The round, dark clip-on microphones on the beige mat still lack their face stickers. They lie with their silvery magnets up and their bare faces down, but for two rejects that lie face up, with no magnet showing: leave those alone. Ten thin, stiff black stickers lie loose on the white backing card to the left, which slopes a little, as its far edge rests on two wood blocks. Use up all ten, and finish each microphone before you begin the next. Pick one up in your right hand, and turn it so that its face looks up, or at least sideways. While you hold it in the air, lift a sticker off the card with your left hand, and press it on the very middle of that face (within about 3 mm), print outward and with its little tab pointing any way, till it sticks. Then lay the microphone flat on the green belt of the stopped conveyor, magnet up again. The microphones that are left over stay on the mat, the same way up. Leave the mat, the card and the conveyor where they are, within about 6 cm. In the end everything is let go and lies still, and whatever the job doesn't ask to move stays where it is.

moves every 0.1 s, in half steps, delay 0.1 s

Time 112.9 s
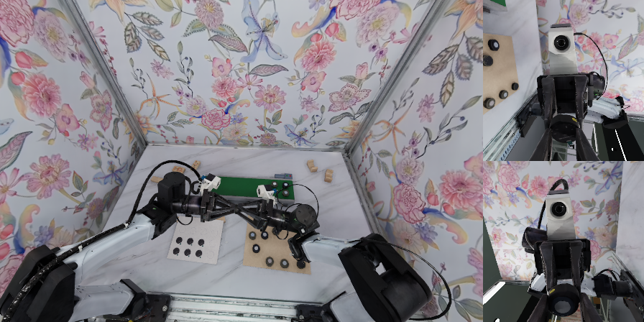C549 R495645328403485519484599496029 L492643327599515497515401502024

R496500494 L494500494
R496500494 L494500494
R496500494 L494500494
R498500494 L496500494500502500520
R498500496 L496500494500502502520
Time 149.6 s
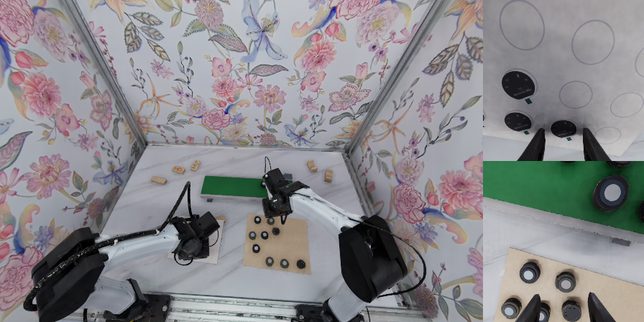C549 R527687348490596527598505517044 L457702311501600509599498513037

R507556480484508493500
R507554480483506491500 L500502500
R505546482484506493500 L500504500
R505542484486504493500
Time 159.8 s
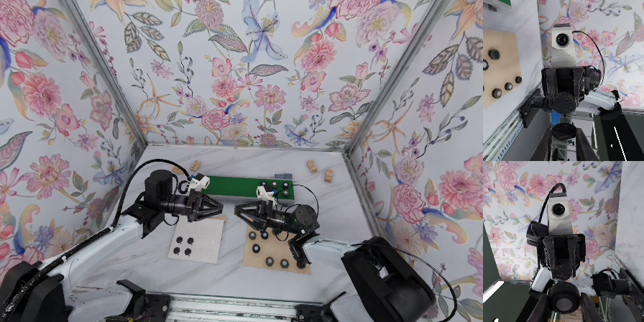C549 R494645327403486519485599496030 L483642325599515495515401502023

L520504507
L519504513
L515508515
L515510515
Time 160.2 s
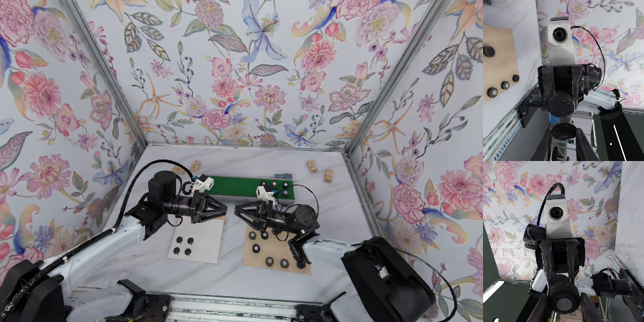C549 R494645327403486519485599496030 L486642324599515494516401502023

L517508515
L515508513
L509508513
L503506514
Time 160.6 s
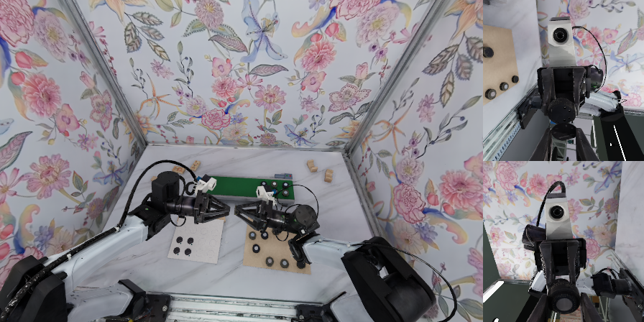C549 R494645327403486519485599496030 L488642324599516494516401502023

L503506514
L503506512
L503506512
L503506510
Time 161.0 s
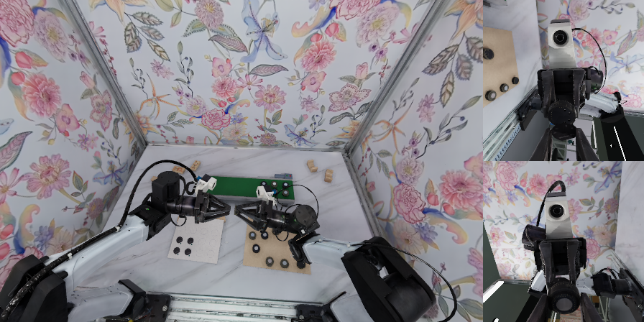C549 R494645327403486519485599496030 L488642325599516496516401502023

L500504506
L500502504
hold
hold
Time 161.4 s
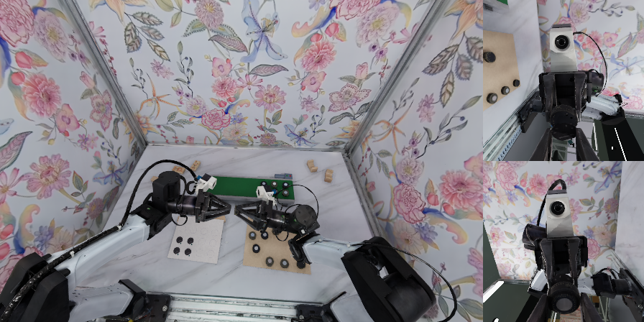C549 R494645327403486519485599496030 L489643326599516497516401502023

L500502500
L502502498
L506502498
L506502498
L510504497
L510504499
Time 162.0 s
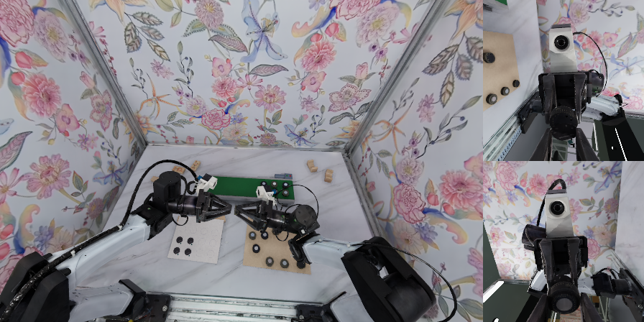C549 R494645327403486519485599496030 L489643326599516497516401502023

L514504499
L516502499
L520502499
L522502501
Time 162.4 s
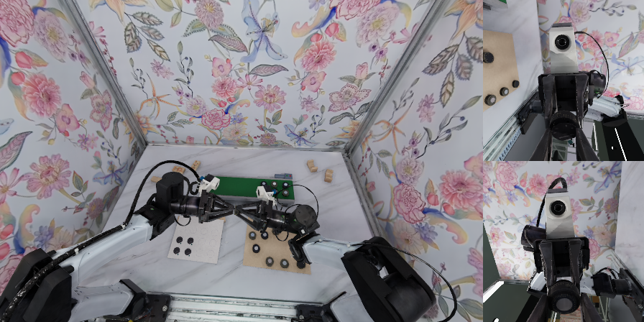C549 R494645327403486519485599496030 L491643326599516496516401502023

L516502501
L514500499
R496498498 L506500498
R496496496 L500498496
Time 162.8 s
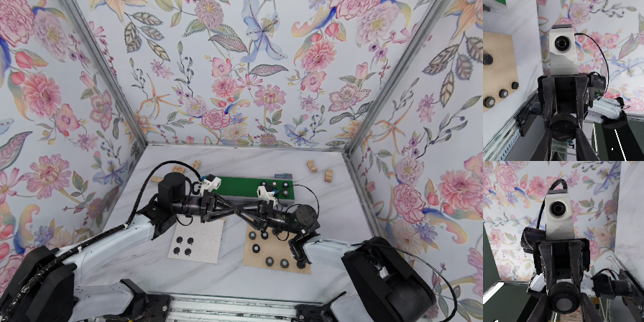C549 R495645327403486520485599496030 L492644326599516497516401502023

R496498496 L498498496
R496498496 L496498496
R496498496 L496498496
R496496498 L496498496
R498498498 L496498496502502500520
L498498496502502500520
L498498496502502500513
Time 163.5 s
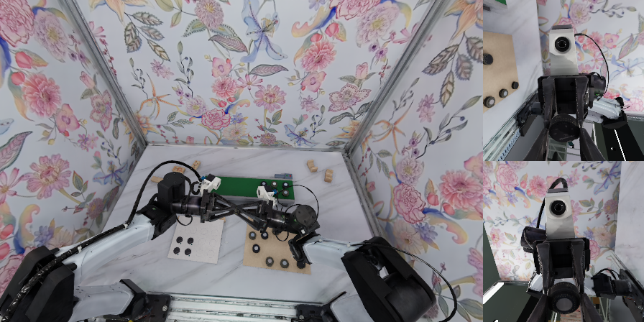C549 R494645326402487517486599496030 L492644326599516497516401502042

R507496510 L498498496
R507496514500506502490 L498498496
R507496514 L498498494
R507496512 L498496494
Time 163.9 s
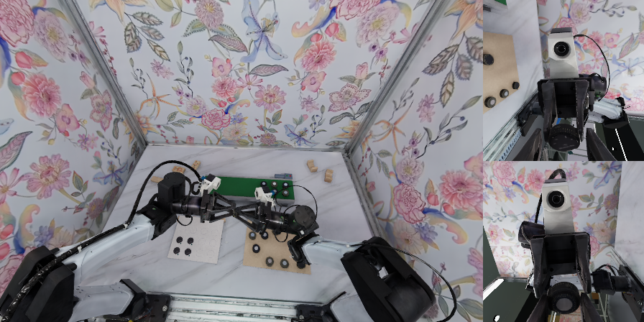C549 R493645325402487516486599496030 L492644326599516497516401502043

R505496510 L496496496
R504496508 L488496497
R502496506 L484496497
R502498506 L484498499
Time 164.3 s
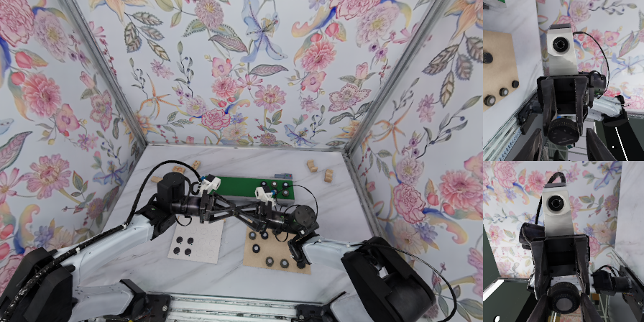C549 R494645326402486517485599496030 L491643326599516496516401501043

R500500504 L484498499
L484502499
L482502499
L482502499
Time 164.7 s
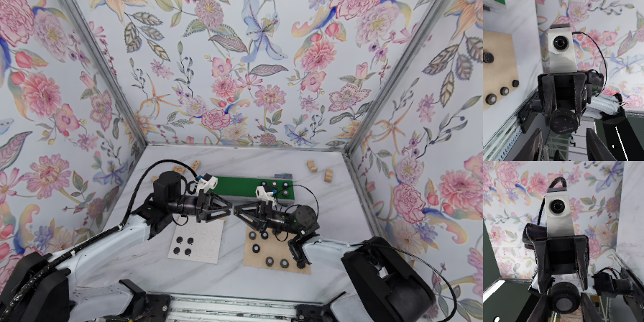C549 R494644326403485518485599497030 L489642326599515496515401500043

L484502499
R498504500 L490504499
L494506498
L498504498
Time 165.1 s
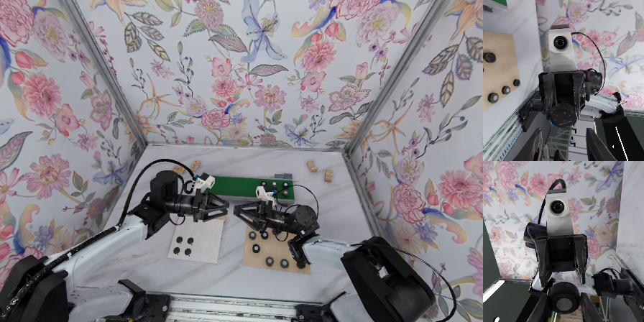C549 R494644326403485518485599496030 L487642326599515496515401500043

L498504498
L498504500
L498504500
L498504500
L498504500
L498504500
L498504500
L498504500
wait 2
R504502500505498490490 L496504498500498508493
R508504500509498481490 L492504498505498514493
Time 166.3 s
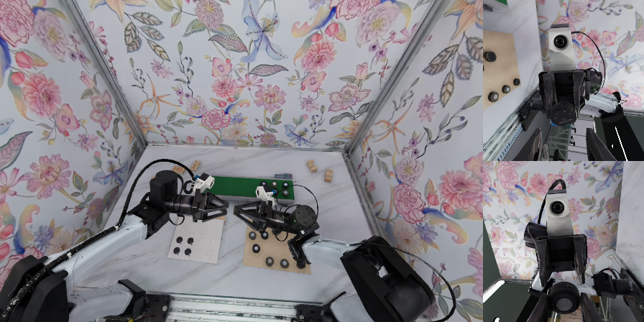C549 R494644327403486518485599496030 L487642326599516496516401501042

R516508501516496467490 L482504501510494525500
R522508501521492457490 L474504506514492533500
R529522508519490449490 L464518504512490539500
R531544512514490441490 L454538501509488544500
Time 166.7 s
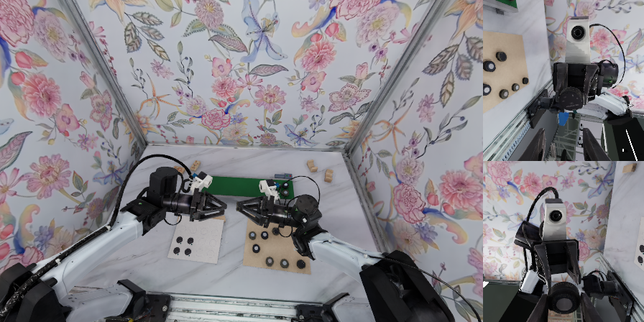C549 R497641330402496519497600507030 L484641325597525497525403496037

R535568518506490438490 L446562497505488548500
R537578520500488436490 L440570496503488550500
R542582526498488436490 L434576494503488550500
R542590531494488436490 L432578494503488548500
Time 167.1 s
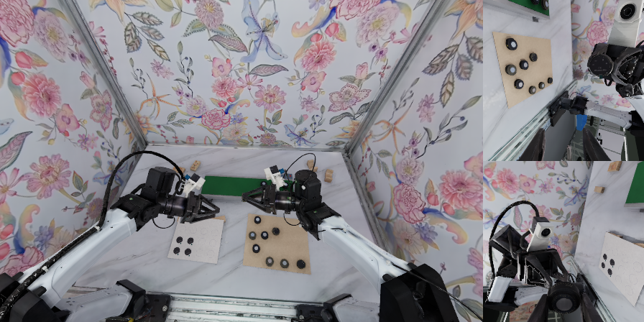C549 R502643340405524520528594518030 L476650325588546504547412496037

R544596531492490434490 L429582492503488548500
R546592529492490436490 L431588490501490548500
R546584529492490436490 L431600488497490550500
R546580531492490438490 L431606486493490551500
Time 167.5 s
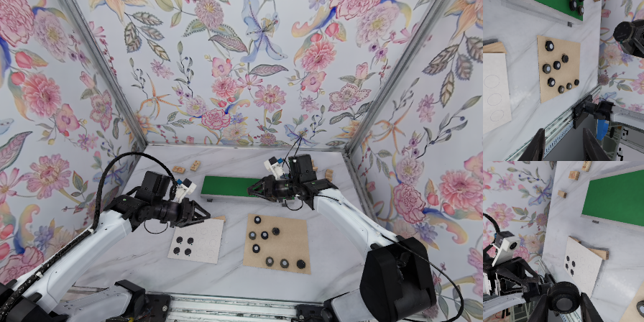C549 R507653351416551519554582520030 L467659325577563510563423496037

R544578531490490438490 L433606488493490551500
R546580531488490439490 L433606488493488551500
R546580529486490439490 L435606490491488551500
R544580527486492439490 L435608490491488553500
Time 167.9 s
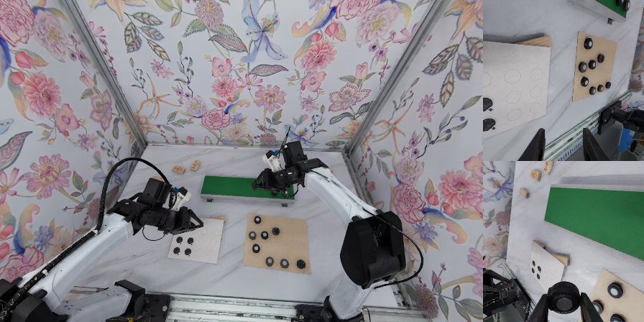C549 R512662363434573519575562522030 L459672323562578512578437501037

R542582524486492439490 L439610492491490553500
R539582522486490437490 L441612494491490553500
R533582514486488439490 L452600497493490551500
R528578504487490445490 L462582502495490546500
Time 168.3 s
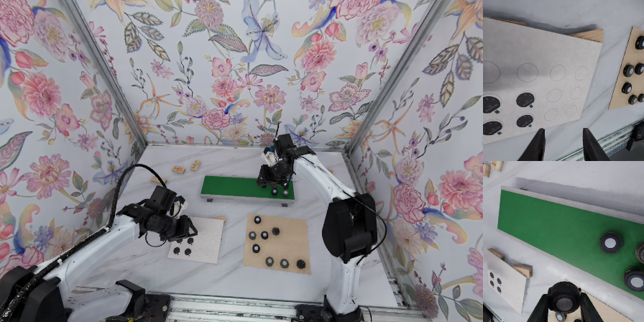C549 R517671372455587518588541522030 L452685322545589510589454506037

R525566490485492455490 L470562504498490538500
R523556485487492459490 L472550504498490536500
R519548483490492461490 L474544500498488534500
R513542481490492465490 L476540497496488534500
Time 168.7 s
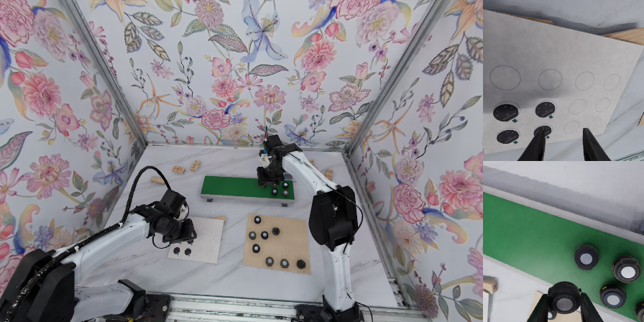C549 R520680376475595516595521525030 L450692322530595510595469507037

R509536477488494471490 L480532497496490528500
R509532475488494475490 L480526501496490528500
R510530473489496477490 L482520503498490530500
R510530473489496477490 L484518503498490532500
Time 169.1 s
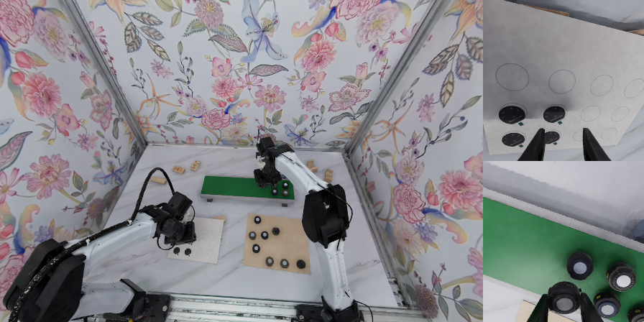C549 R520684377488598517596507527030 L449696322519598508598480509037

R506526472489496481490 L484512503500490528500
R504526472487496487490 L480512499498488528500
R504526470487496491490 L478512497498488530500
R504524472486498493490 L480512497498490526500
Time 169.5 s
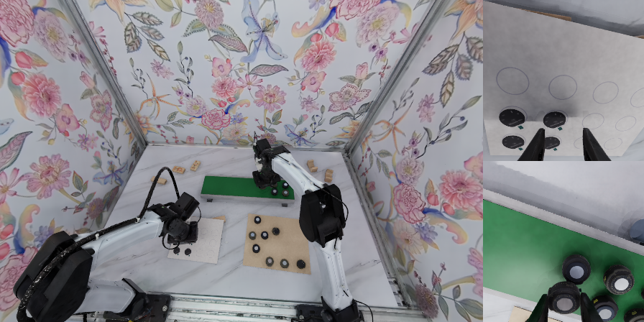C549 R520686378493598517596502528030 L449697323510599509599489511037

R504526470486498495490 L480510495497492522500
R502526470486498495490 L480508495497492516500
R502522470486498495490 L482506495497494514500
R502522470488498495490 L484506495497494514500
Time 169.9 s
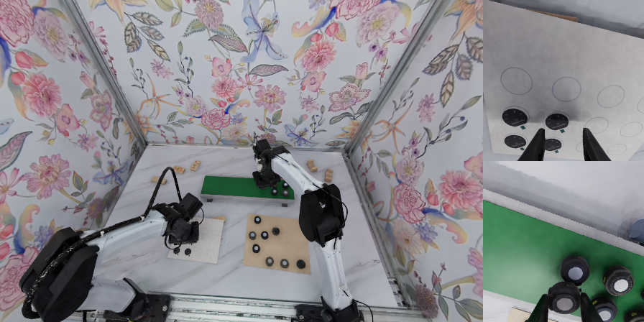C549 R521687378494598517596501528030 L448698323507599510599492512037

R502522470488498495490 L484506495497496514500
R502522470486498497490 L486506495497496512500
R500520472488498497490 L490504497498498508500
R503516476488498497490 L494500498
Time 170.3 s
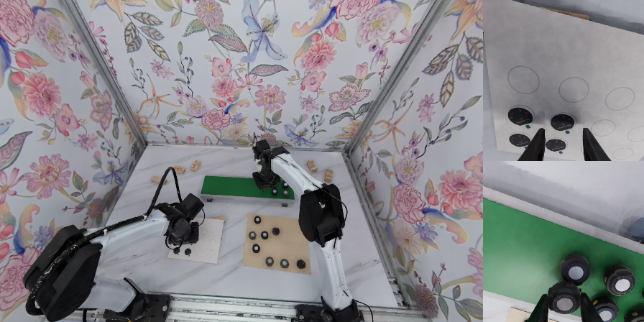C549 R521687377495599516596501528030 L447699322502600509599497514037

R501514480490498499490
R503512482492498498490
R503512486492500498490
R502508492
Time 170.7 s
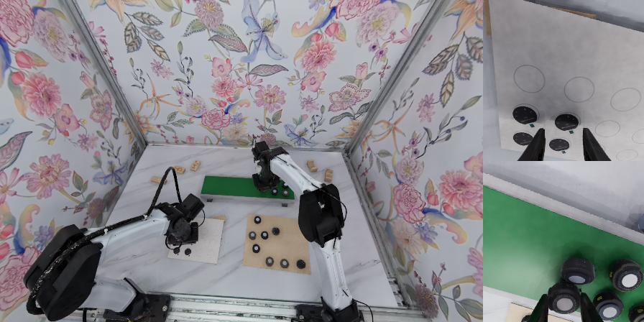C549 R521689374496599512596500529030 L446699322500600509599499514037

hold
R496490508
R496488508
R498490508
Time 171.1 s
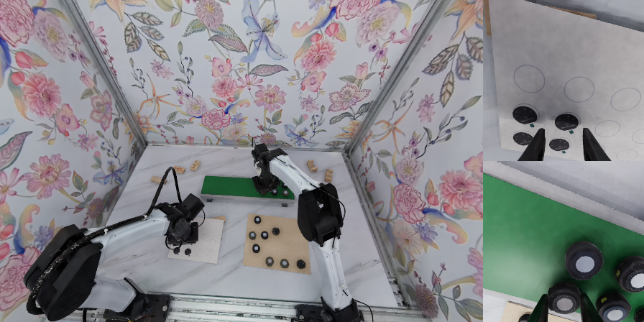C549 R521691373497599510596500529030 L446699322500600509599499514037

R498488508
R498490508
R498490508
R498490508
R500494506
R500496504
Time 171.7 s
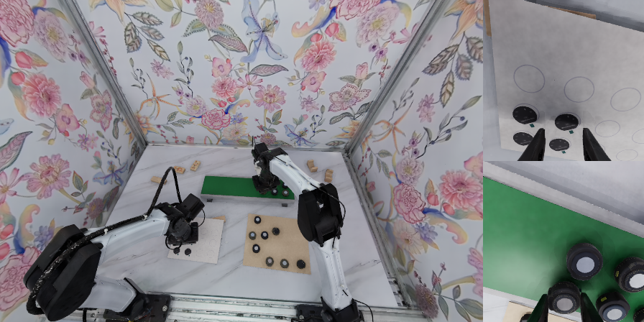C549 R521690374496599511596501529030 L446699322500600509599499514037

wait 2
R502502500 L502504500
R502504500 L504506500
R502504500502500500514 L504508500
R502502500502500500511 L504508502
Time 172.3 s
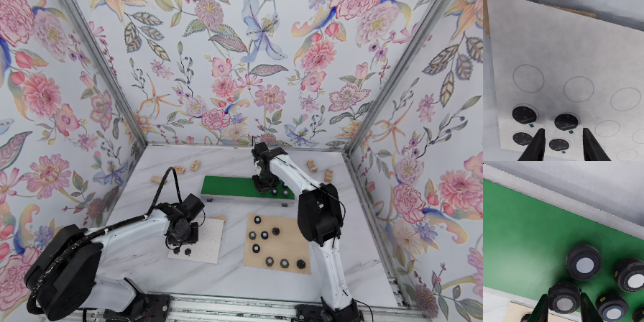C549 R521689374496599511596501529031 L446699322500600508599499514037

R502492500508496504508 L502508502
R502482496512494505500 L502506502
R499462486525490511500 L502506500
R493434484537488516500 L500508500
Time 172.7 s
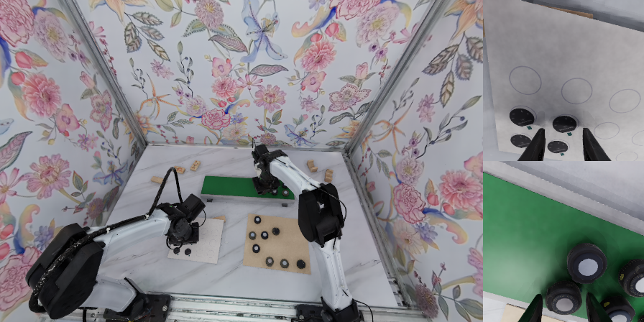C549 R521692372495599511595501530041 L447699322500600509599499514037

R484416473547486519508 L500508500
R474412470553484523508 L500510498
R463438452543484519505 L498510498
R459462444533484516500 L498510496
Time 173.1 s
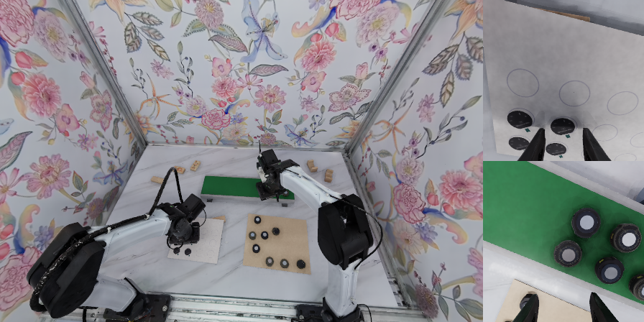C549 R522683364488596526594502535048 L447700323500600509599498513037

R461480454523488513500 L498508494
R467506454510488505500 L496510494
R471524452502490502500 L496510494
R475530453498492500500 L496510494
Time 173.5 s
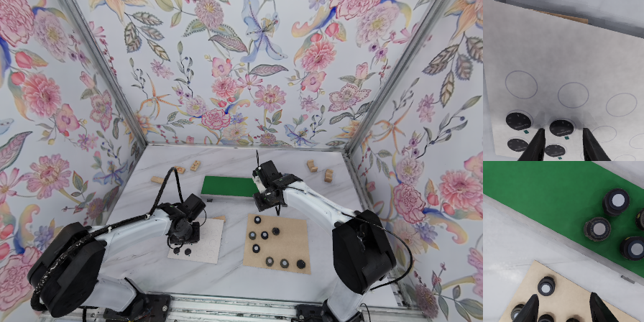C549 R517683353483594530590503543048 L447700323501600510599498513037

R481542459494490496500 L496512492
R484542471494492494500 L496512492
R489536483496494496500 L494512492
R491548485492490493500 L494512492
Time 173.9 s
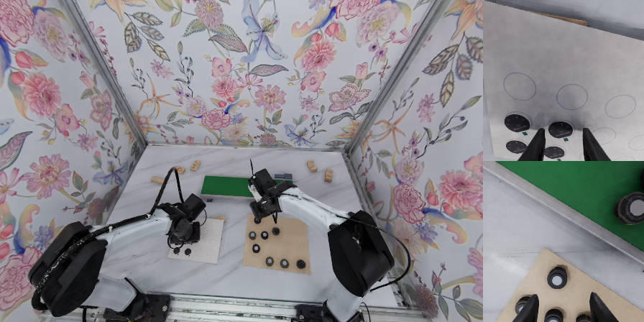C549 R515687348484595526588502547048 L448700323501600510599498513037

R495556484489490491500 L496510492
R497550486490490493500 L496506496
R495542488492490493500 L496506494
R494532492494490494500 L496506496
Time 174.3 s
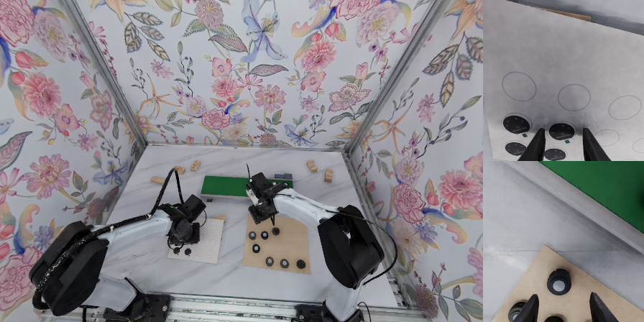C549 R515694346487597520587502549048 L447701323501600509599498513037

R494528494494490496500 L498506498
R492524495496492496500 L498504500
R492520496496494496500
R492514498
